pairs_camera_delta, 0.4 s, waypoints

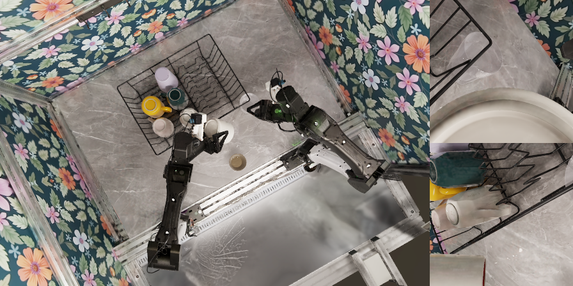R 142 -116 983, -70 -13 70, 69 10 72, 43. L 9 -46 1005, 70 -54 47, 69 31 -66, 83. Camera 1216, 0 -5 -100

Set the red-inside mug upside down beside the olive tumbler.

R: position x=+39 y=-19 z=+54 rotation rx=-10.2 ry=+27.1 rz=+5.2 grip=-1 | L: position x=+10 y=+38 z=+5 rotation rx=+9.8 ry=-17.2 rz=+13.5 grip=-42
